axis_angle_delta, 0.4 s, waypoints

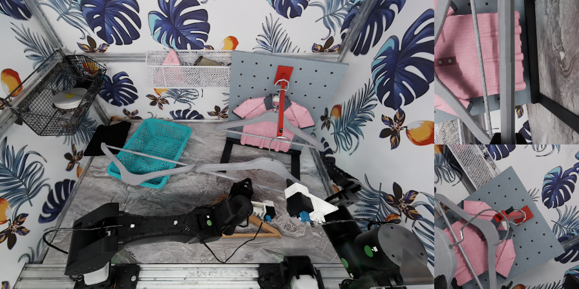R 165 -263 423, 97 25 2, 12 -55 83, 93. L 259 -166 197, 85 -45 -27, -23 15 -96, 9. Camera -55 -61 798, 63 0 -78, 0 -100 0

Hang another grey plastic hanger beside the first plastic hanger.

right position: 0.0 0.0 0.0
left position: -0.3 -0.7 2.4; rotation: -0.95 -0.28 -0.11 4.9; gripper: 0.0
